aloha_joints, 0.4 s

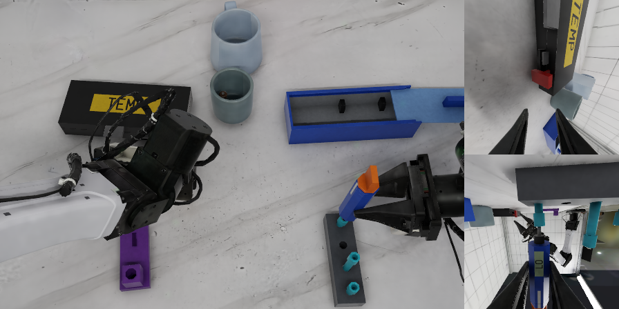R joints -8 104 53 -64 -75 65, 254 -177 114, 2 97 -24, -100 3 2, 28. L joints -40 102 52 1 -24 -115, 371 85 53, 71 -7 -70, 70 -6 71, 40. Camera 10 -4 703, 47 1 -88, 0 -100 -1
[-0.697, 1.778, 0.900, 0.017, -0.416, -2.013, 0.43, -0.137, 1.811, 0.919, -1.113, -1.311, 1.140, 0.30]

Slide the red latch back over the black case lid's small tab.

[-0.644, 1.860, 1.008, -0.003, -0.399, -1.985, 0.43, -0.134, 1.859, 0.885, -1.000, -1.295, 1.145, 0.24]
